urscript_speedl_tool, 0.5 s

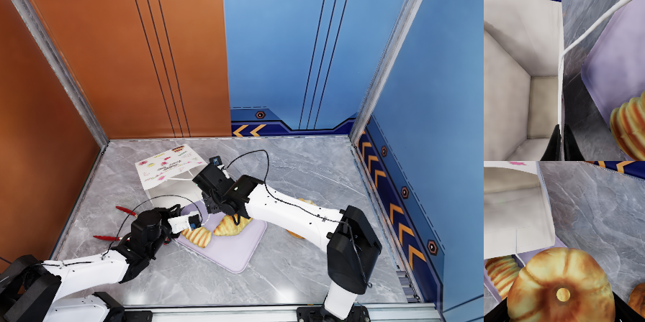R -62 671 453, -14 76 63, 95 -8 31, 78. L -222 746 451, 24 36 90, 20 89 -41, 2. Camera 863, -1 75 66, 100 1 0

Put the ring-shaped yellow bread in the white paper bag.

speedl(in_tool([0.032, -0.042, 0.005, 0.02, -0.07, -0.04]), a=5) # right
rq_move(48) # right
speedl(in_tool([-0.002, 0.001, 0.000, 0.00, 0.00, 0.00]), a=5) # left
rq_move(255) # left
